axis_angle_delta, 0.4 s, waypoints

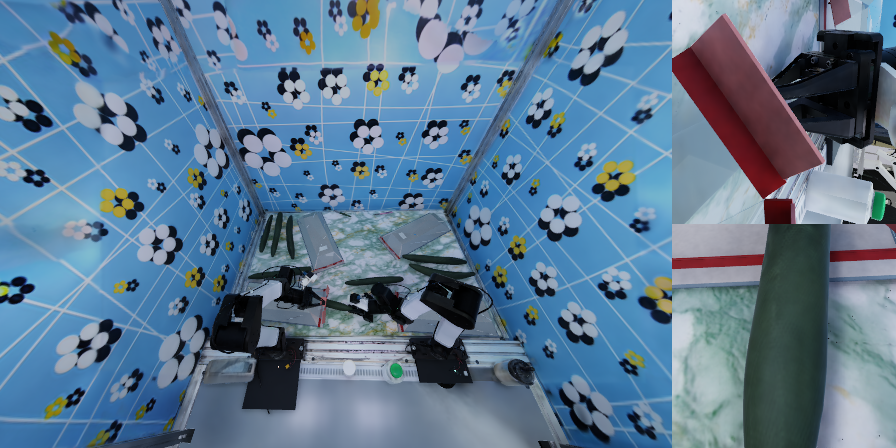R 147 14 18, 11 84 -53, 99 -14 -2, 19. L 152 137 83, -8 -92 -39, -7 -39 92, 1. Camera -135 45 915, 65 3 -76, 1 -100 -4

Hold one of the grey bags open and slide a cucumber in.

right position: 1.6 7.7 3.0; rotation: 0.97 -0.23 0.03 17.5; gripper: 1.6
left position: -0.8 -0.1 0.4; rotation: -0.93 0.35 -0.04 3.9; gripper: 0.0
